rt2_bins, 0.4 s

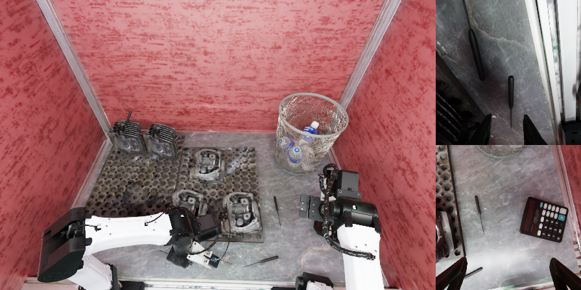R 214 -345 204, 47 -9 -88, -18 -98 1, 90. L 108 77 66, 3 6 -100, -94 34 -1, 32. Camera -134 -41 882, 67 2 -74, 3 -100 0

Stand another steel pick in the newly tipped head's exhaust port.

0 128 128 128 128 128 128 0 128 128 128 128 128 127 165
